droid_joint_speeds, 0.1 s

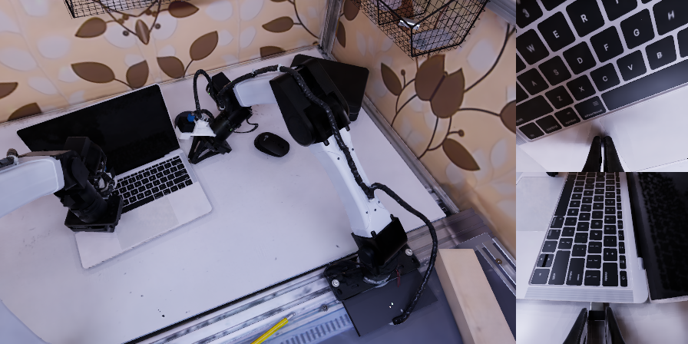R joints 17 141 103 -41 -53 -74, 424 -29 16, -13 80 -59, 99 14 -4, 13. L joints -19 105 63 -48 0 -1, 297 203 23, 1 -1 -100, -32 -95 0, 0. Camera -117 3 715, 52 -20 -83, -36 -93 0

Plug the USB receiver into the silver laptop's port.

[0.03, -0.16, -0.33, 0.43, 0.03, 0.31, 1.00, 0.01, 0.00, 0.00, 0.00, 0.00, 0.01, 1.00]
